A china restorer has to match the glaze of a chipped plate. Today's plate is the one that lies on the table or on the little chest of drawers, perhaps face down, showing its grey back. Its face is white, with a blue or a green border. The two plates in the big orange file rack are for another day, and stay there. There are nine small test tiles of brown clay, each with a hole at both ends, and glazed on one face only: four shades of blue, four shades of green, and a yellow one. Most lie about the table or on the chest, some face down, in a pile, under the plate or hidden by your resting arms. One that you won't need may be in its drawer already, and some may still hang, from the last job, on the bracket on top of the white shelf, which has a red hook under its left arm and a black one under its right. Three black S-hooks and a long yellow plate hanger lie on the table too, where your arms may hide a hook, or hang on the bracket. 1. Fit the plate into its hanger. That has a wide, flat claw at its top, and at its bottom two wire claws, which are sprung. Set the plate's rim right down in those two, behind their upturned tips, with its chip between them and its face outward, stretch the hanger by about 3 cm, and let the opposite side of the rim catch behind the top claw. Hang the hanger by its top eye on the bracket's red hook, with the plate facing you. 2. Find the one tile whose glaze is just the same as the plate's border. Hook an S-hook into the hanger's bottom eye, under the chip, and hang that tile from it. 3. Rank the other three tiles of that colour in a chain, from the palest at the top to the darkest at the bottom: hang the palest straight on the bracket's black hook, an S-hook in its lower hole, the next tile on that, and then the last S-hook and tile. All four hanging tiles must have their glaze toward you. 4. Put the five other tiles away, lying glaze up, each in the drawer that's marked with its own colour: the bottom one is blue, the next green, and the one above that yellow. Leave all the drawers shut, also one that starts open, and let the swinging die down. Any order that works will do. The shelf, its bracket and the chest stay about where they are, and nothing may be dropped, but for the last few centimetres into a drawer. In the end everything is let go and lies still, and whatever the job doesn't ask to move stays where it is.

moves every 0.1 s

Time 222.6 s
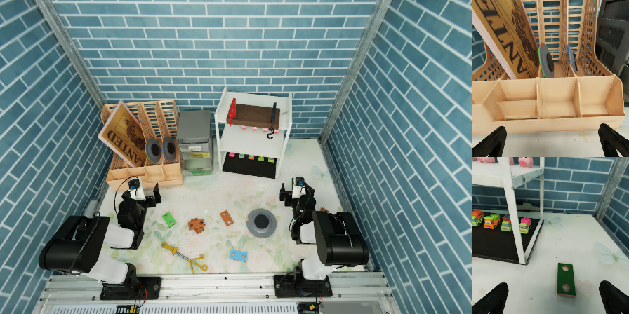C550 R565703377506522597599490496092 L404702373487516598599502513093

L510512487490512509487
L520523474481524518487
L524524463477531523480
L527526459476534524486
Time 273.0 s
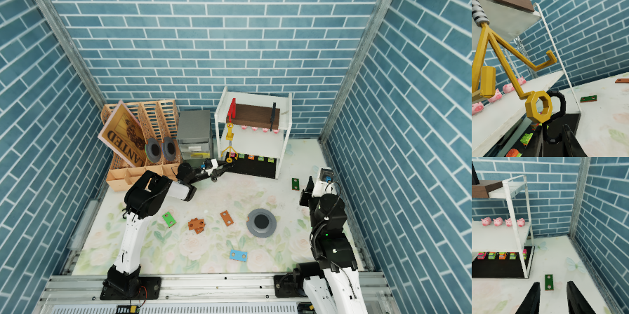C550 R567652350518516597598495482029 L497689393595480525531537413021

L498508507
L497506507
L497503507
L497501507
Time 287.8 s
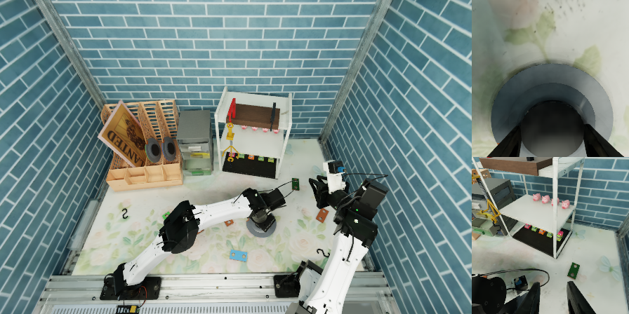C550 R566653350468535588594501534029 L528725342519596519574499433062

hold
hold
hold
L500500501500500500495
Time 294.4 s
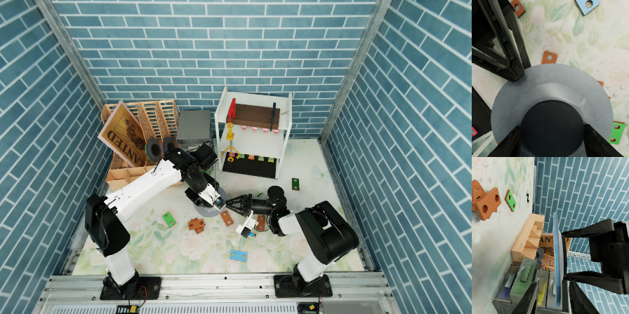C550 R491690345401505510493402483033 L475688349526596500434518427062

R490494508502501501500
R494493508
R497492508503502501500
R499493508502502501500
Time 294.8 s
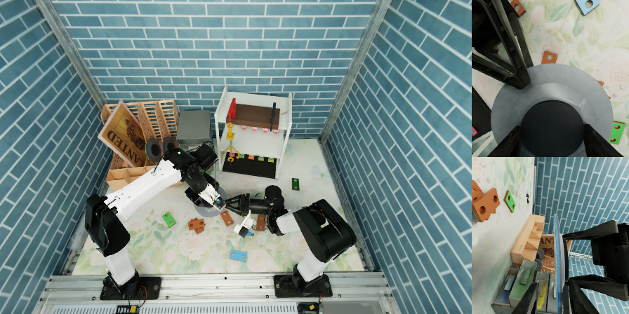C550 R489690345401505510493402483033 L475688349526596500434518427062

R499494507
R499494507
R499494506
R499495506502501501491
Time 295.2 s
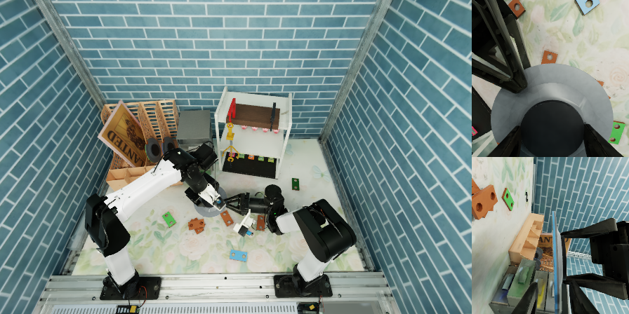C550 R489689346401505511494402483033 L475688349526597500434518427062

R499497504501501501491
R500498502501500500482
R500499501501500500484
R500499500501500500487
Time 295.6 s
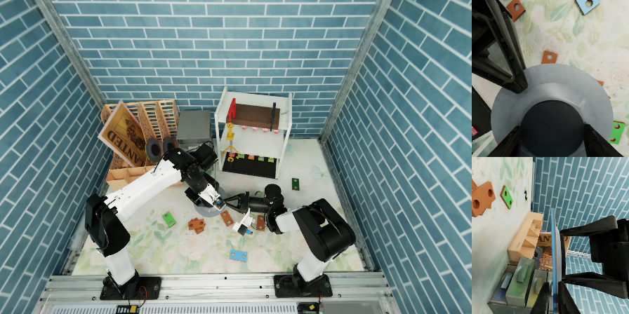C550 R489688347401504511494402482009 L475688349526597500434518427062

R500499500501500500491
R501500500500500500494
hold
hold
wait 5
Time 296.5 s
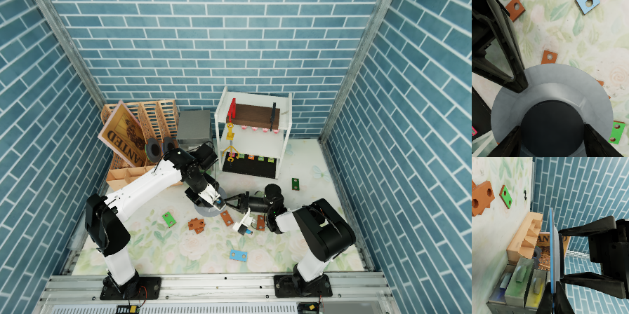C550 R489688347401504511494402482004 L475688349526597500434518427062

L499500498500500500518
L498500497499500501518
L496489498500500500512
L494477499
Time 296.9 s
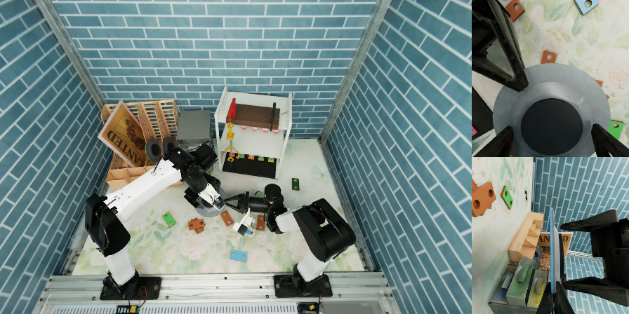C550 R489689347401504511494402483004 L475688349526597500434518427079

L495479500
L495489498
L494502496497499502500
L494505496497499502500
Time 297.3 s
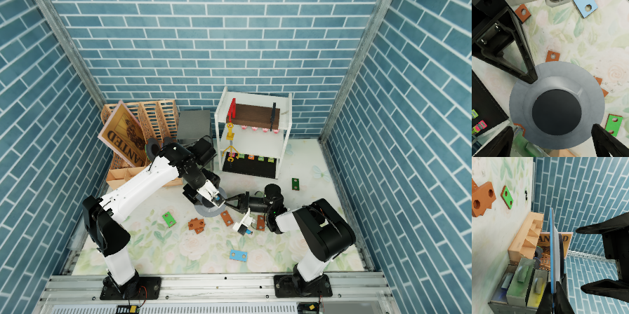C550 R489689347401504511494402483004 L475681349527596502434520428079

L495504498
L496504498
L496504499
L498504499
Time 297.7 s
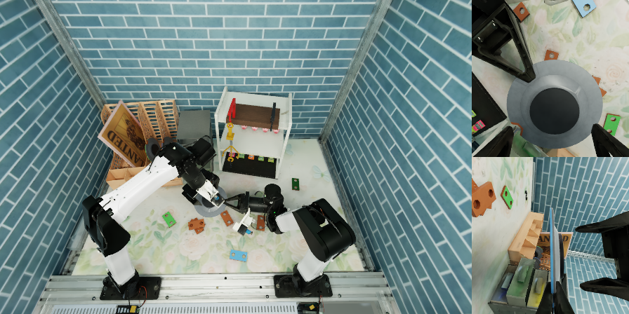C550 R489689347401504511494402483004 L474682349527596501434519427079

L498503498
L499502498
hold
hold
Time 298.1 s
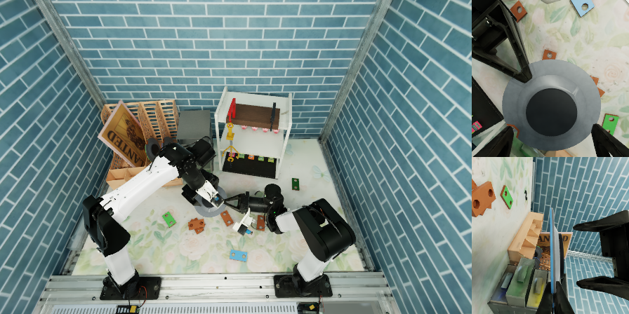C550 R489688347401504511494402482004 L474682348526597500434518427079

hold
L492489499499493499500
L484478499498486499500
R500500499499499500497 L477476501497472498500
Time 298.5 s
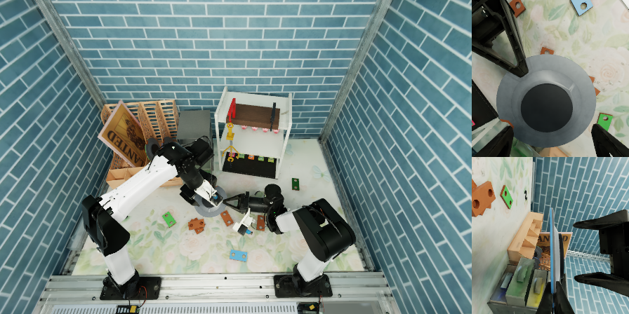C550 R489688347401504511494402482004 L471682348525597499439515422079

R499501497497499500497 L475475502499462495500
R510493501489499502497 L473479501499456495500
R521486506481499503497 L471487501498454495500
R523475513471499506497 L472493505498452496500
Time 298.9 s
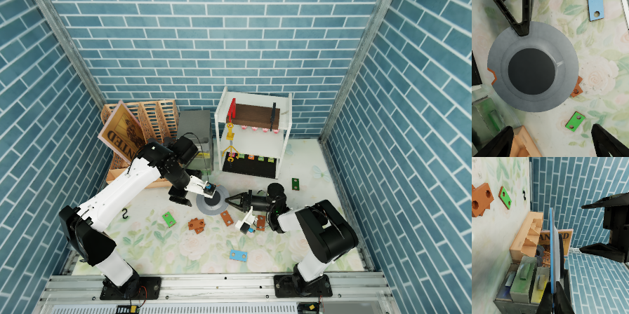C550 R492686349401503513496400492004 L461677346527596505475512404079

R518468518463499508497 L472496507498451497500
R510464519458497510497 L473495508499451497500
R509463521455497511497 L473493508500451496500
R510464521453497511497 L472493508500451496500
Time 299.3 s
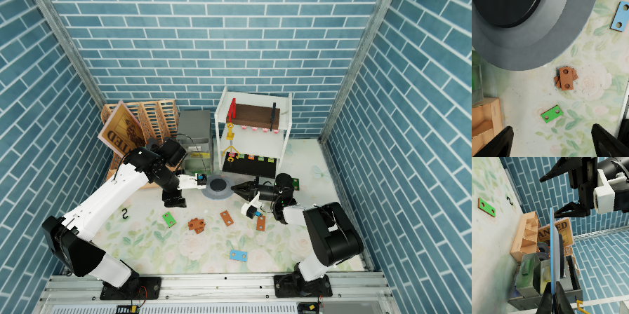C550 R496678355401498514505403522004 L453678345524597510515507401079

R510463522453498511497 L471493508500451496500
R510463522453498511497 L471494509501451497500
R510463523453498511497 L470495508500451497500
R511464524453498511497 L470495508501451498500
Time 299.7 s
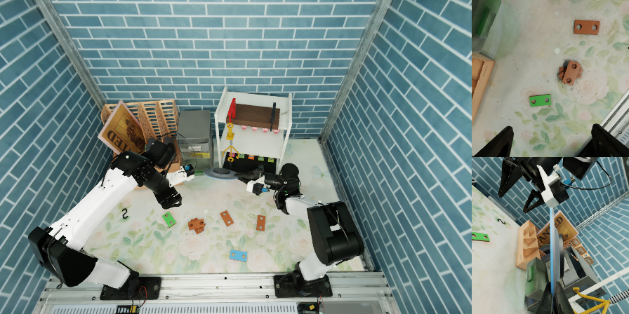C550 R500665363401493515515425564004 L444678344519597517562502422079

R511464525453499511497 L469494508501451498500
R511467525458499510497 L469494507501454498500
R510469525462500509497 L469494506501456498500
R507481519472499506497 L477495504501469499500
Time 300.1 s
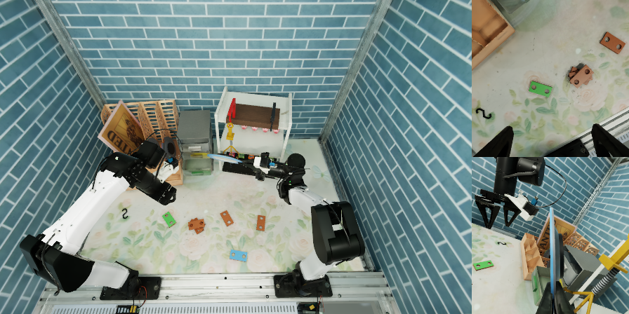C550 R503655369402489518521449584004 L437677344514597521587498451079

R503493513481499503497 L486495503502481500500
R501502509487499501497 L493496503503490501500
R500504507491500500497 L495496504503494502500
R501503507494500500497 L495496504504496502500
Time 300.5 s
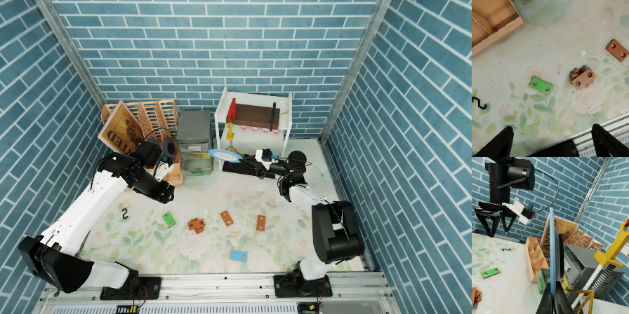C550 R503653371402489518521462590004 L435677344512597521593497464079

R501502507496501500497 L496495504504497502500
R501501506 L497495504504498502500
R501500504 L498496503503499501500
R501499503 L500497503
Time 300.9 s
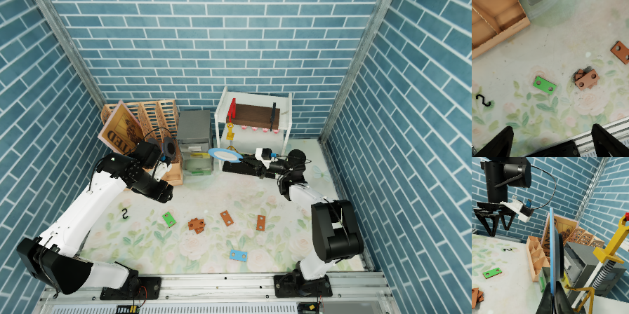C550 R504653372402490519521465591004 L433677344509597523594499466079

R500499502 L501498503
L501498503
L501499502
L501499501
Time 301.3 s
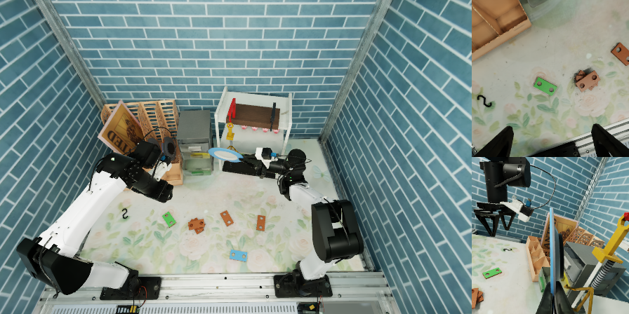C550 R504653372402490519521465591004 L433676345509597524594499467079

hold
hold
hold
hold
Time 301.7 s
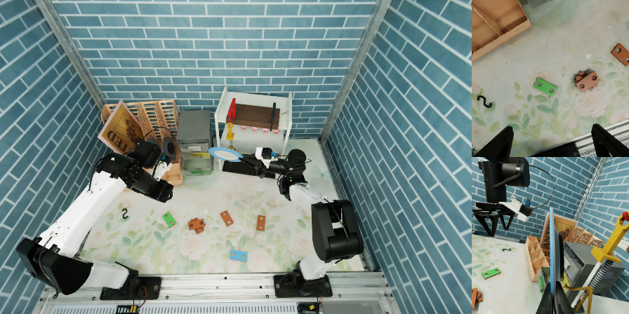C550 R504653372402490520522465591004 L433676345509597524594499467079

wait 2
R500501502503499499497
R501502505505499498497
R502502507507498498497
R502502505507498498497
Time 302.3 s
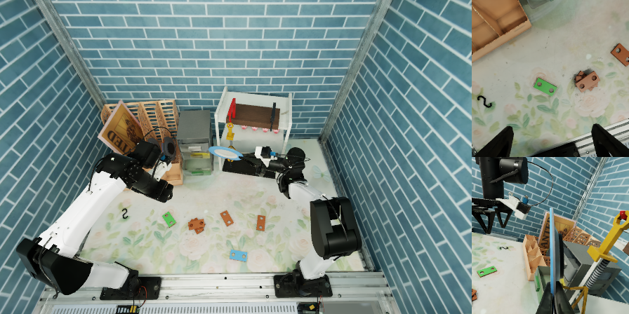C550 R504654375402490520522462590004 L433676345509597524594499467079

R502502501505498499497
R501500497504498499497
R501497496504498499497
R501497496503498499497
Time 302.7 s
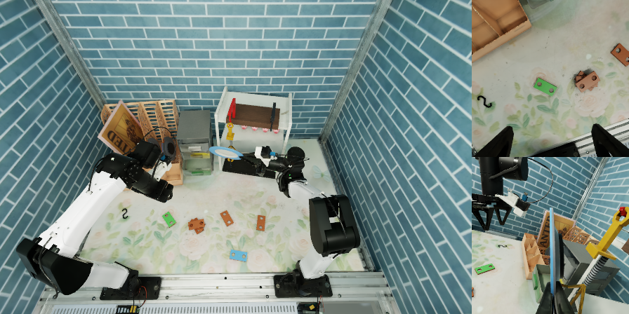C550 R504655376402490519521460589004 L433676345509597524594499467079

R501497496503498499497
R501498496
R501498497
R500498498
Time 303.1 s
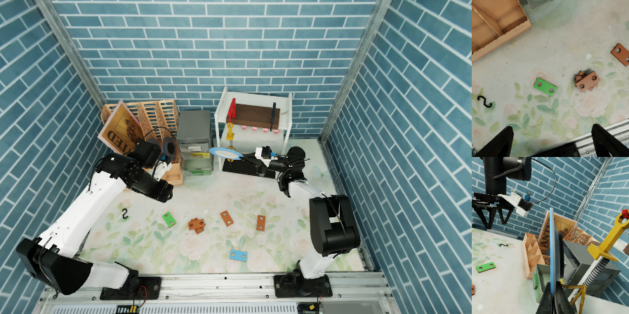C550 R504655375402491518520459589004 L433676345509597524594500467079

R500498498
R500498499
R500498499
R500498499
R500498499
R500498499
R500498499
hold
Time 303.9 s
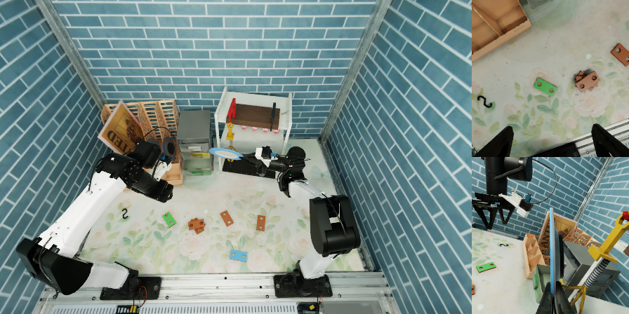C550 R504654375402491517520458589004 L433676345509597524594500467079

hold
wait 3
R501502508
R503503515498500500497
R504503522
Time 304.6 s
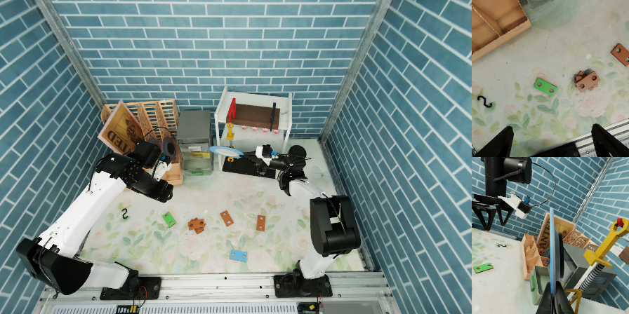C550 R505652376402490517520456587004 L433676345509597524594500466079

R505509527497500499497
R504515523495499499497
R503517519495499500497
R502519514495499500497
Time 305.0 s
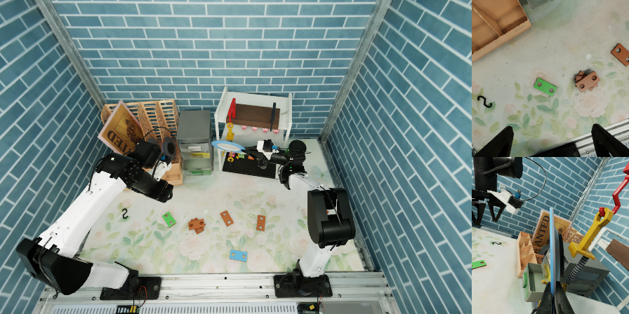C550 R506653382402490518521456587004 L433676345509597524594500466079

R501519511496499500497
R500519507497499500497
R500519504
R499521503495499501497
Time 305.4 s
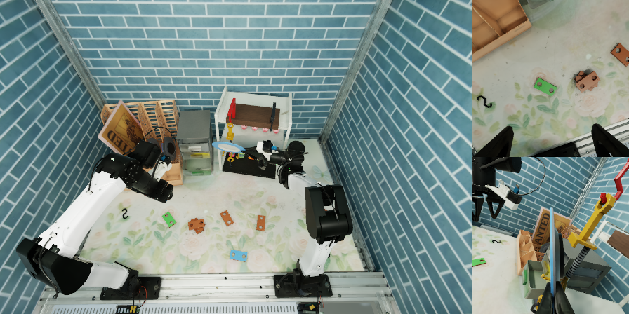C550 R506656384402490518520457588004 L433676345509597524594500466079

R499524502491499502497
R500528503487499502497
R500530503486499502497
R500527504487500502497
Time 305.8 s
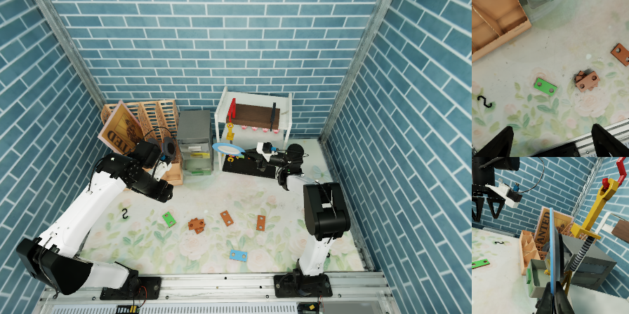C550 R506659384402490518521462590004 L433676345509597524594500466079

R500526504488500502497
R501526504488500501497
R501529505487500501497
R501531506486500501497
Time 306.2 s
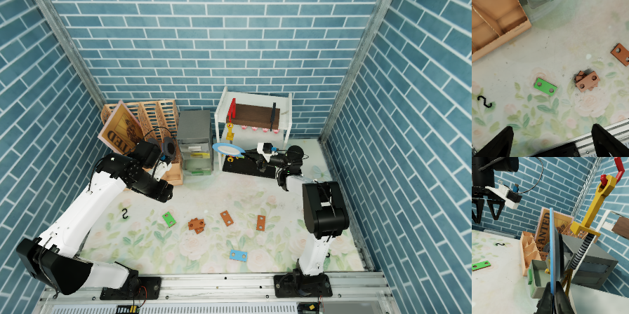C550 R506660384402489518521464591004 L433676345509597524594500466079

R501532506486500500497
R501531505486500500497
R501530504487500500497
R501529504487500500497
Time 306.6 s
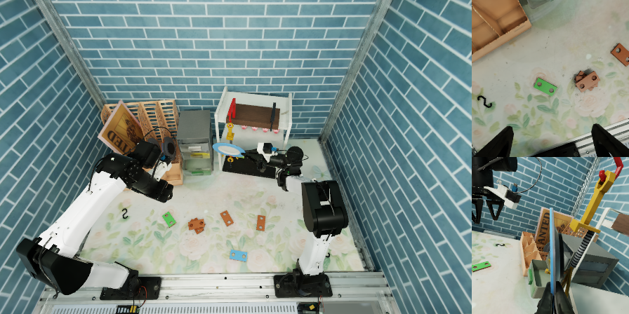C550 R506660385402488518521465591004 L433676345509597524594500466079

R501529504487500500497
R501529504487500499497
R500526503488500499497
R500521502490499499497
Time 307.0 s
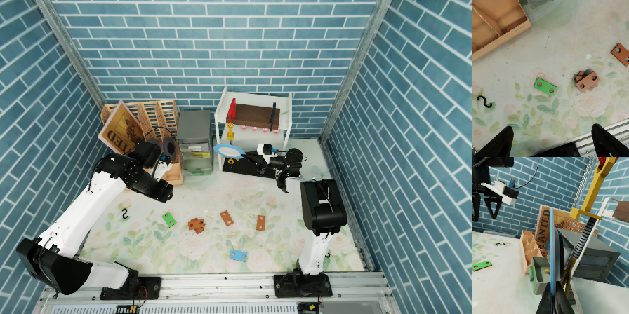C550 R506664385403489520522469592004 L433676345509597524594500466079

R499515501493499499497
R499510500495499499497
R499506499496499499497
R499503499
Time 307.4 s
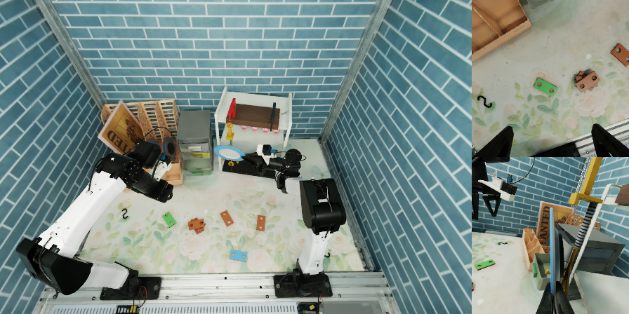C550 R506667386403491521522475594004 L433676345509597524594500466079

hold
hold
R499498499
R500498499
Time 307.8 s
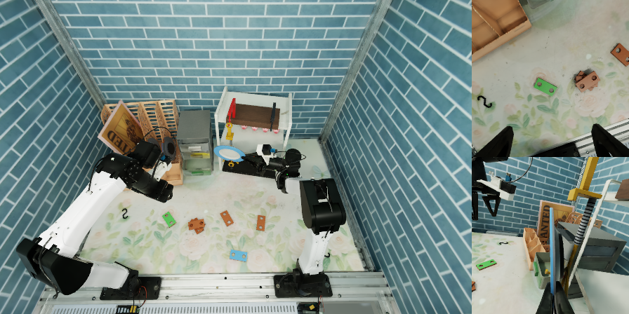C550 R506668386403491521522477595004 L433676345509597524594500466079

R499498499
R500498499
R500498499
R500498499
R500498499
R500498500498499502497
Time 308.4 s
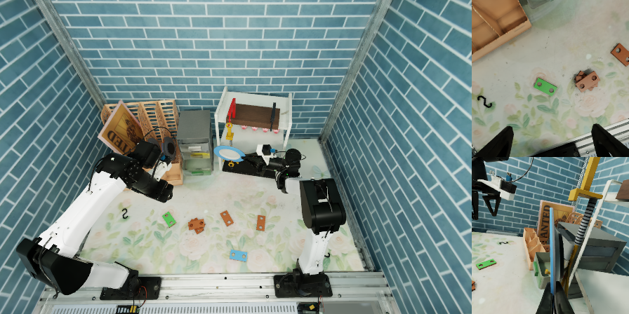C550 R506668386403491521522476595004 L433676345509597524594500466079

R500498502494499504497
R501499504490499505497
R501500506488500505497
R501499507487500504497
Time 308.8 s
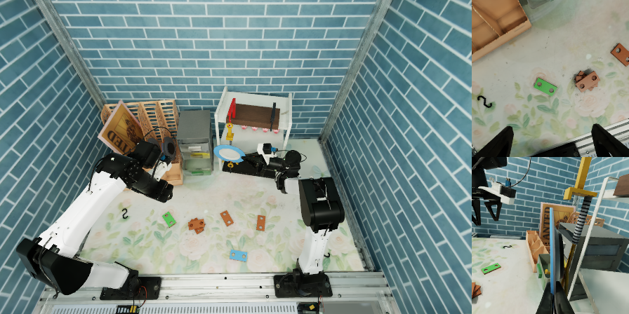C550 R506668386403490520521482596004 L433676345509597524594500466079

R502499509487500504497
R502500510486501503497
R502500510486501503497
R502500509487501503497
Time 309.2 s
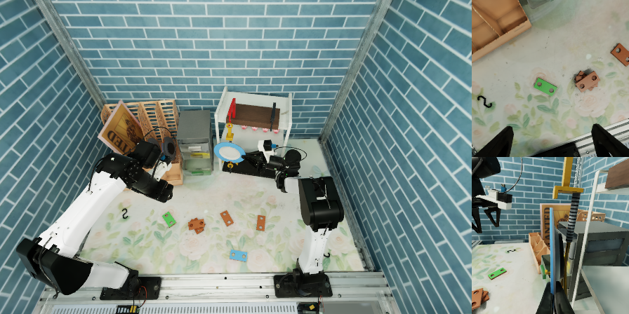C550 R506668387403490520521495598004 L433676345509597524594500466079

R502499510488501503497
R502499509491502503497
R502500508494502502497
R502496506497502501497
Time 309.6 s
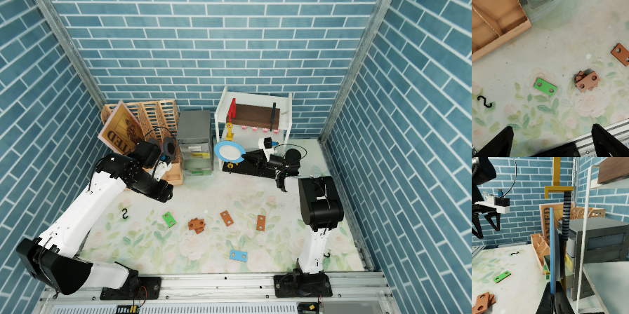C550 R506668388403490521521502598004 L433676345509597524594500466079

R501493506
R501488505500502501497
R501484504
R501485504
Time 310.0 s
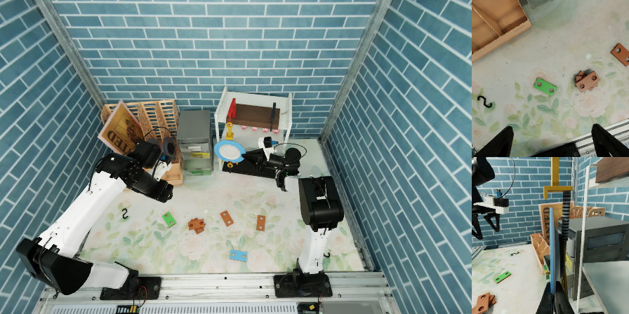C550 R506668388403490521521503598004 L433676345509597524594500466079

R501485503
R501485502503502501497
R501485502503501501497
R501485502503502501497
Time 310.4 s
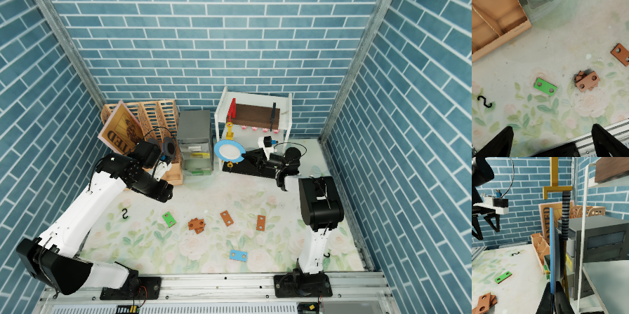C550 R506668388403491521520505598004 L433676345509597524594500466079

R501485502503502501497
R502487502503502501497
R502488502503502501497
R501491502503502501497
